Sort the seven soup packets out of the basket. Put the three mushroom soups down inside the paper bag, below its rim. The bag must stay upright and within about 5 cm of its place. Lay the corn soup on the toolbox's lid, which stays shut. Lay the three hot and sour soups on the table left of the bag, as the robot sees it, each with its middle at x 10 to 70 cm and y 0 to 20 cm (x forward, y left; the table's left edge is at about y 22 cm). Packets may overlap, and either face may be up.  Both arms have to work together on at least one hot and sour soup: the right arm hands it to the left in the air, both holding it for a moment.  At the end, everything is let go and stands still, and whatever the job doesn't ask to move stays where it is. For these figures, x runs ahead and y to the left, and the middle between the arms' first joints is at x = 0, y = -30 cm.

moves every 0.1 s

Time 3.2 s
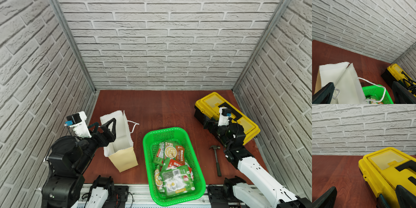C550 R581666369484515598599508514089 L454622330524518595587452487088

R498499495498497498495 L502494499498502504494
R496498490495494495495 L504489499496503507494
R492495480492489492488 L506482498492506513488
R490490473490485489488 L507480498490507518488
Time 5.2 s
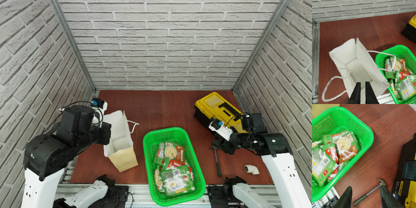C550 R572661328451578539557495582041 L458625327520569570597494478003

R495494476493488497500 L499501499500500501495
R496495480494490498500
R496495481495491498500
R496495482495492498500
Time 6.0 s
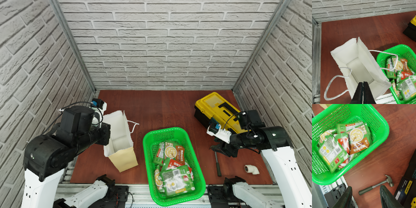C550 R570660322451584525546501589041 L457625326518569570598496479000

R499496492499497500500
R499495493
R499495494
R499495494
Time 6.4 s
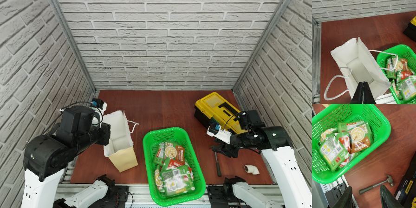C550 R570660321451584523545501590041 L457625326518569570598496479000

R499495495
R499497496
R499498497
R499499498
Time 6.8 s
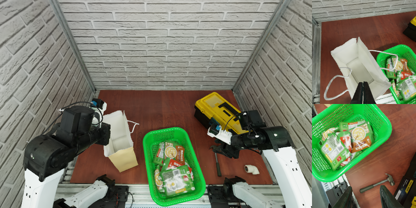C550 R571659320451584523544501590041 L457625326518569570598495479000

hold
hold
hold
hold
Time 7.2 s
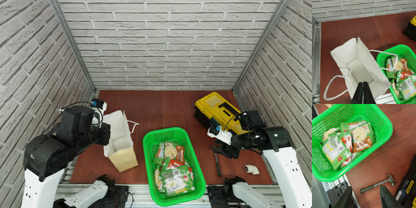C550 R570659320451584522543502590041 L457625326519569570598495479000

hold
hold
L497510509497499502500
L495520518494498503500
L488529523491495505500
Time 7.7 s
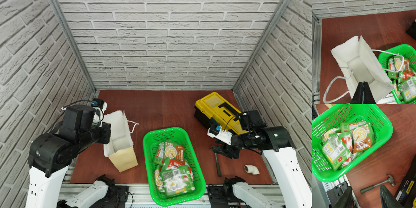C550 R570659320450584522543502590041 L455629329515572568598496483000

L485531525491496505500
L478523514494494504500
L472514502498493502500
L471506493501490501500
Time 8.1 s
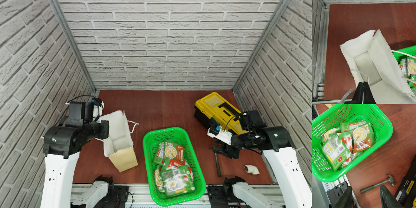C550 R570659320450584522543502590041 L448638334505579561600498494000

L472502488502489501500
L474504488501488501500
L473508490500486501500
L474513490499485501500
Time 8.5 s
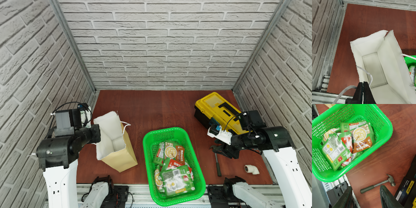C550 R570659320450584522543502590041 L437639329493577564599498514000

L474516491499485501500
L479506492500488501500
L482496493501490501500
L499475498502500501500
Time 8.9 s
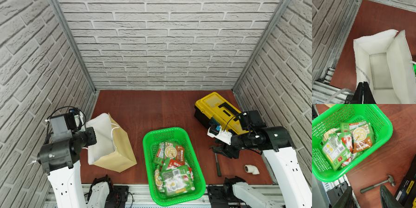C550 R570659320450584522543502590041 L430641327483577562596498529000

L513459502504509502500
L526457505505518502500
L534469504504522501500
L535487494502524501500
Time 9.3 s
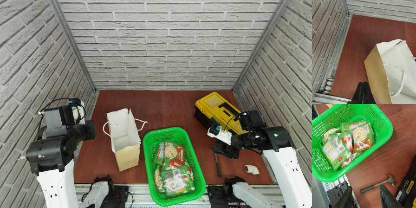C550 R570659320450584522543502590041 L437628330493570571599498512000

L534495487501525501500
L532501481502526501500
L534503478502528501500
L537508477502530501500
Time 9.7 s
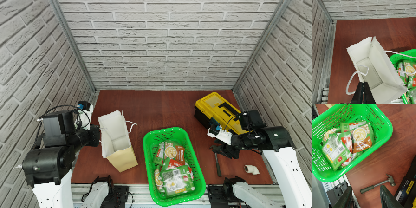C550 R570659320450584522543502590041 L446626325509567574599499489000

L538512478500531501500
L538515478500532500514
L536514478500531500507
L536514477501531499510
